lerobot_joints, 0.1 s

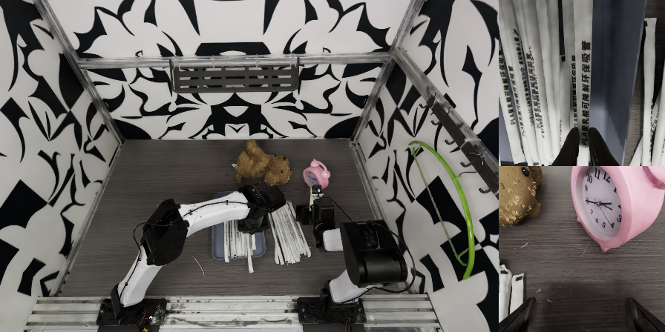R joints 3 89 19 34 4 1, 352 -297 31, 81 -3 -59, -1 -100 3, 84. L joints -58 129 107 -62 -9 -62, 255 -68 48, 17 2 -99, 7 -100 -1, 7. Camera -144 -61 894, 63 0 -78, 0 -100 -1
{"right_j1.pos": 3.1, "right_j2.pos": 89.2, "right_j3.pos": 19.0, "right_j4.pos": 34.4, "right_j5.pos": 4.3, "right_j6.pos": 1.1, "right_grip.pos": 100, "left_j1.pos": -57.5, "left_j2.pos": 128.6, "left_j3.pos": 106.8, "left_j4.pos": -61.9, "left_j5.pos": -9.4, "left_j6.pos": -62.2, "left_grip.pos": 9}

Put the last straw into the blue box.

{"right_j1.pos": 3.1, "right_j2.pos": 89.2, "right_j3.pos": 19.0, "right_j4.pos": 34.4, "right_j5.pos": 4.3, "right_j6.pos": 1.1, "right_grip.pos": 100, "left_j1.pos": -57.6, "left_j2.pos": 129.5, "left_j3.pos": 106.0, "left_j4.pos": -60.6, "left_j5.pos": -9.2, "left_j6.pos": -62.4, "left_grip.pos": 6}
